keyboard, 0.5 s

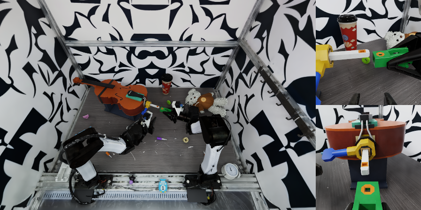R 59 744 527, -93 2 37, 37 4 93, 24. L -22 731 465, 49 11 87, 87 2 -49, 24. Camera 897, 1 79 61, 100 -1 0

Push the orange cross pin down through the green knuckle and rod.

R> w2 x24
